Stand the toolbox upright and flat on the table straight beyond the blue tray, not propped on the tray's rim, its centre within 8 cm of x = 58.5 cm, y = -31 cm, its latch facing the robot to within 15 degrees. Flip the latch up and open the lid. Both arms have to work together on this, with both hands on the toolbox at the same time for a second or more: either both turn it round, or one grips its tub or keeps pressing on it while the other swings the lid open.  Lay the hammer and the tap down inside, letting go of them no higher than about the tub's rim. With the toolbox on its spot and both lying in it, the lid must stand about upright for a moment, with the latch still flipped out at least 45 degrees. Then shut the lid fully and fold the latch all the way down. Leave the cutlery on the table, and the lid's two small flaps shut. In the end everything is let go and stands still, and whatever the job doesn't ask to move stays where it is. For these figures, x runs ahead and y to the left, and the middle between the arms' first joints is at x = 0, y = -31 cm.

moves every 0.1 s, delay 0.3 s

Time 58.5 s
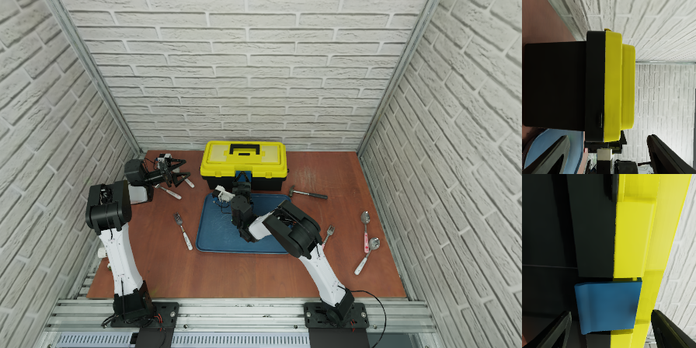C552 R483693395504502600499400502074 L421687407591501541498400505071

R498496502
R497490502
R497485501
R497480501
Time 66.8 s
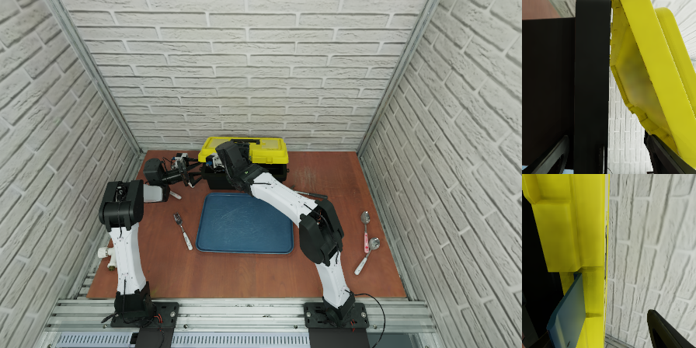C552 R483661401504540592498408540069 L438688409592501540499400505071

R505516479509494501507 L502498497
R507511488512491504500 L502498497
R508510494514488506500 L502496498
R513517493513485505500 L502495498
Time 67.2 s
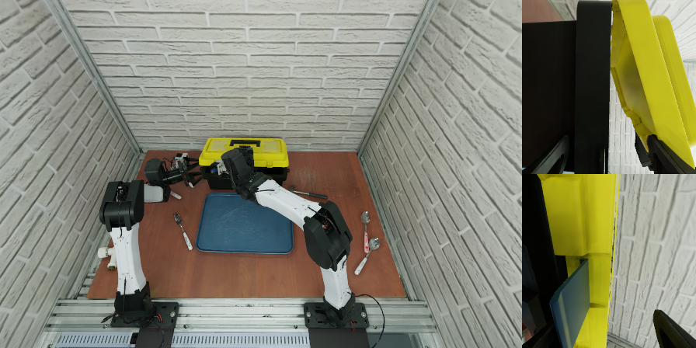C552 R488668395503538593495408538080 L438689409591501540499400506071

R515510502513481505500 L502494499
R514501509514477506500 L502494499
R503490519513476506500 L501493499
R491485525511476506500 L501494499
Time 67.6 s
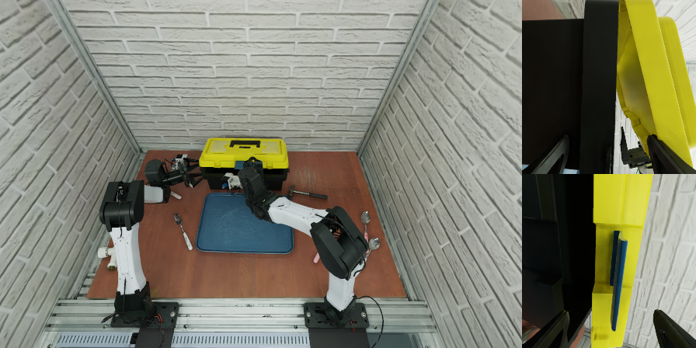C552 R497677393493528596493404527080 L438690409591502541499400507071

R480482527508480504500 L501494499
R477488529505484502500 L501494500
R477491529504489501500 L501503500
R480485529505492502500 L499514500
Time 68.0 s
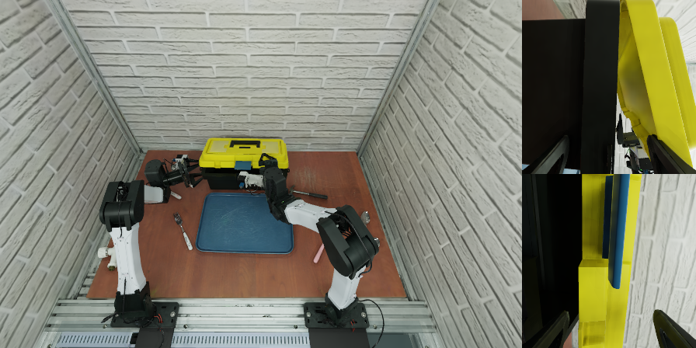C552 R503671402479517596495401516080 L439689409591501541499400507071

R482479523505494503500 L497516501500499500460
R483473519505494503500 L497518501498499500460
R484471517505494503500 L497519501496499500460
R485475517503495502500 L496517502497499500466
